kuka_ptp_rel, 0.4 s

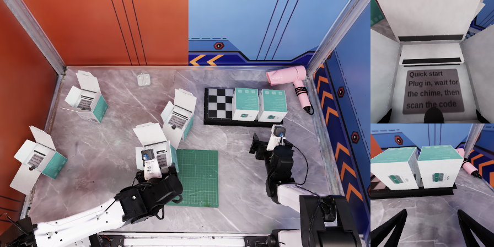R joints 1 89 20 44 5 4, 374 -316 70, 90 -8 -42, -10 -99 -3, 94. L joints -62 77 46 -26 -39 -62, 239 76 128, 76 -8 -65, 9 -97 23, 81. Camera 6 -14 950, 44 1 -90, 1 -100 -1

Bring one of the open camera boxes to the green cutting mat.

L: PTP_REL {A1 -2.50, A2 2.86, A3 0.94, A4 -1.53, A5 -0.54, A6 -1.52}
L: GRIP(75.3)
